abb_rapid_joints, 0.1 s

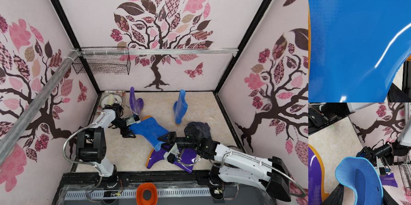R joints 54 59 36 2 -24 -78, 143 15 220, 16 93 -33, 41 25 88, 50. L joints -4 97 68 -68 37 72, 265 191 107, -11 -60 -79, -93 -21 29, 81. Camera -123 60 882, 64 -1 -77, -2 -100 0
T_ROB_R: MoveAbsJ [54.2,58.9,36.0,1.5,-24.4,-78.1], vmax, fine, tool0;
T_ROB_R: g_MoveTo 50.0;
T_ROB_L: MoveAbsJ [-3.6,97.0,67.7,-67.6,37.1,71.8], vmax, fine, tool0;
T_ROB_L: g_MoveTo 80.6;

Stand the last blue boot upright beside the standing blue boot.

T_ROB_R: MoveAbsJ [53.7,58.8,35.8,2.4,-24.9,-78.0], vmax, fine, tool0;
T_ROB_R: g_MoveTo 7.9;
T_ROB_L: MoveAbsJ [-3.4,97.1,68.0,-67.7,38.4,72.2], vmax, fine, tool0;
T_ROB_L: g_MoveTo 45.4;
